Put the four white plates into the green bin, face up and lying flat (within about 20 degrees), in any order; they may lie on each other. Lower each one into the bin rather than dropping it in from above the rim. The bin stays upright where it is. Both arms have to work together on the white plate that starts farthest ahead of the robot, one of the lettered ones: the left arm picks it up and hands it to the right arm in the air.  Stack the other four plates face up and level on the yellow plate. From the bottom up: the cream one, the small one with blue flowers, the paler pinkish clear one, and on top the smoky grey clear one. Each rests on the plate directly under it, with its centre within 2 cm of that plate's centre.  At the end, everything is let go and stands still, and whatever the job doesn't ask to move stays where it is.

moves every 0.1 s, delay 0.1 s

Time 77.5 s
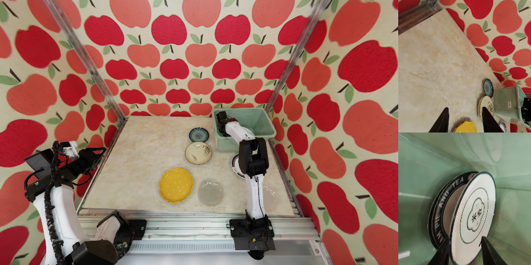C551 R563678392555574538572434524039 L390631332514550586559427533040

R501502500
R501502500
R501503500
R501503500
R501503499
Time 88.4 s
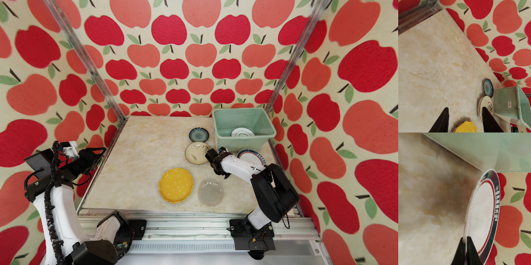C551 R558678337568561541561422514005 L391631332514550586559427533040

hold
hold
hold
hold
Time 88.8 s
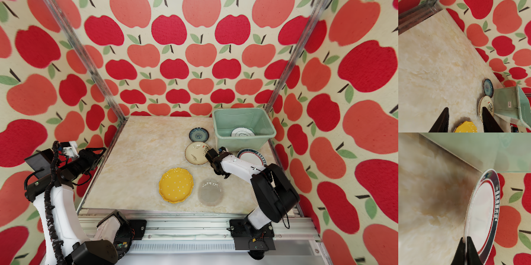C551 R559678337569560541560421514005 L391631332514550586559427533040

R501497499
R502492497500501500497
R505484494
R507476492500502499497
R510465490
R512459487500503499497
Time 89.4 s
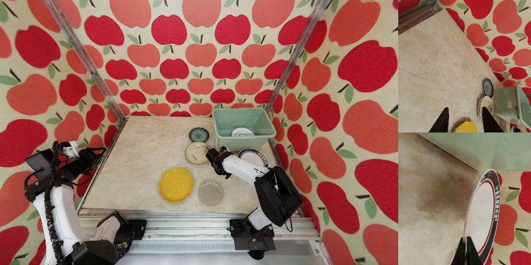C551 R559673336569560542560421514005 L391631332514550586559427533040

R515456485499503499497
R517455484498504498497
R517456486497504497497
R517456488496503497497
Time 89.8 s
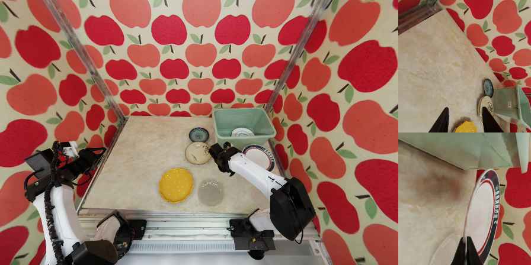C551 R563658333569559541561421511005 L391631332514550586559427533040

R514457494496503497497
R513456500496502497497
R508461512495500497497
R504468521493499497497
